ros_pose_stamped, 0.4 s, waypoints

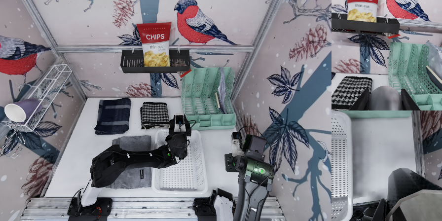R 139 -354 241, 46 -15 -88, -7 -99 14, 8. L 345 -132 273, 100 -3 7, -3 -100 9, 42. Camera -121 -63 896, 63 0 -77, 0 -100 0
right_pose: {position: {x: 0.1387, y: -0.3544, z: 0.2413}, orientation: {x: 0.968, y: -0.018, z: 0.238, w: 0.076}}
right_gripper: {position: 0.0077}
left_pose: {position: {x: 0.3453, y: -0.1321, z: 0.2732}, orientation: {x: 0.683, y: 0.021, z: 0.729, w: 0.041}}
left_gripper: {position: 0.0415}

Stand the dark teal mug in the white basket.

right_pose: {position: {x: 0.1388, y: -0.3546, z: 0.2412}, orientation: {x: 0.968, y: -0.017, z: 0.238, w: 0.076}}
right_gripper: {position: 0.0014}
left_pose: {position: {x: 0.3158, y: -0.1859, z: 0.2196}, orientation: {x: 0.687, y: 0.001, z: 0.724, w: 0.059}}
left_gripper: {position: 0.0353}
